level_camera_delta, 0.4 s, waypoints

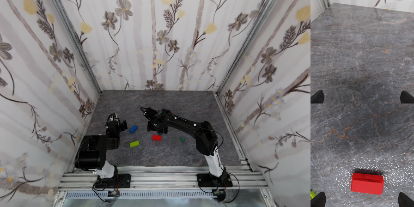R 20 810 423, -6 98 20, 99 8 -9, 89. L -274 832 501, -17 45 88, 98 -3 20, 95. Camera 899, 1 77 64, 100 -1 0

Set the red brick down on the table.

R491513477475507493499
